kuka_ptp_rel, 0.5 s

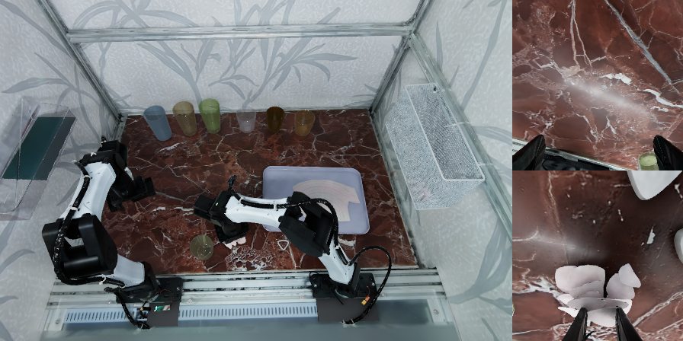R joints 65 120 88 -60 0 44, 163 38 30, -3 -5 -100, 35 -94 3, 26. L joints 11 87 69 -71 0 -15, 256 352 124, -1 0 -100, 43 -90 0, 94. Camera -132 -36 963, 51 0 -86, -2 -100 -1

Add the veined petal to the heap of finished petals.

R: PTP_REL {A1 -0.04, A2 0.20, A3 0.15, A4 0.17, A5 -0.19, A6 -0.06}
R: GRIP(15.5)
L: GRIP(95.0)
